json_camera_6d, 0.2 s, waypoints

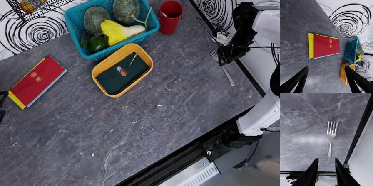R 358 -135 754, 3 38 93, 90 -42 14, 40. L -484 38 633, 7 -49 87, 47 -75 -47, 91. Camera 743, 0 -30 -96
{"right": {"position": [0.358, -0.135, 0.754], "rotation": [-0.437, -0.827, 0.353, 0.899, -0.415, 0.139], "gripper": 0.040}, "left": {"position": [-0.484, 0.038, 0.633], "rotation": [-0.880, -0.441, -0.176, 0.469, -0.750, -0.466], "gripper": 0.091}}

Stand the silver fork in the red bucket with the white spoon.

{"right": {"position": [0.361, -0.135, 0.763], "rotation": [-0.434, -0.819, 0.377, 0.900, -0.412, 0.140], "gripper": 0.040}, "left": {"position": [-0.485, 0.039, 0.634], "rotation": [-0.880, -0.442, -0.175, 0.470, -0.751, -0.464], "gripper": 0.093}}
